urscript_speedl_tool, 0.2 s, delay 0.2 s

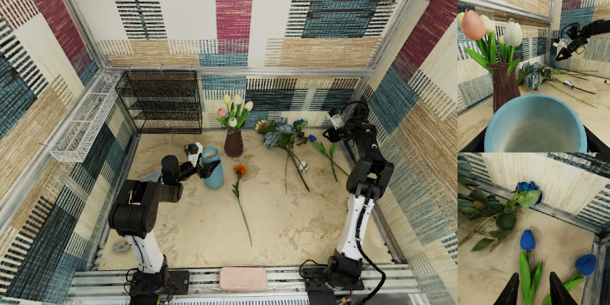R 492 772 738, -25 71 65, 92 -4 39, 32. L -70 695 536, 81 0 58, 58 -1 -81, 77. Camera 884, 0 78 62, 100 0 0

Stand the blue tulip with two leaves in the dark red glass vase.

speedl(in_tool([-0.055, -0.014, 0.085, 0.04, -0.10, 0.02]), a=5) # right
rq_move(192) # right
speedl(in_tool([0.000, 0.000, 0.000, 0.00, 0.00, 0.00]), a=5) # left
rq_move(158) # left
